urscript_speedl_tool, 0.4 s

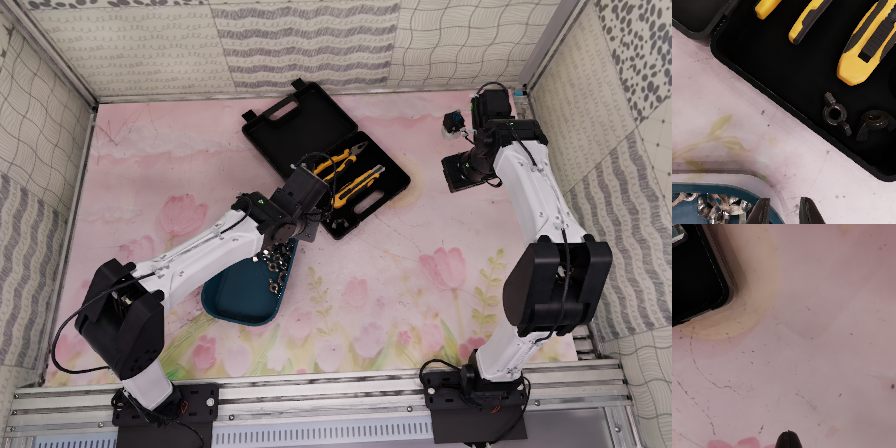R 251 785 424, -8 97 24, 95 1 30, 0. L -77 825 354, 8 89 44, 96 4 -26, 17. Camera 924, 0 92 38, 100 0 0

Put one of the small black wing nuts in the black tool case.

speedl(in_tool([0.000, 0.000, 0.000, 0.00, 0.00, 0.00]), a=5) # right
rq_move(255) # right
speedl(in_tool([-0.039, -0.032, -0.013, -0.36, 0.03, 0.60]), a=5) # left
rq_move(207) # left
